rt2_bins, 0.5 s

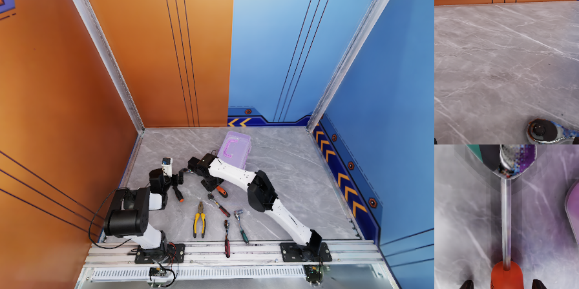R 304 71 22, 15 -19 -97, 60 -76 24, 42. L 374 293 69, 90 -16 -39, -16 -99 3, 93. Camera -142 63 873, 65 0 -76, -1 -100 -1

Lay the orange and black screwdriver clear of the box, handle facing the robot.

0 128 128 128 128 129 128 255 128 128 128 128 128 128 0
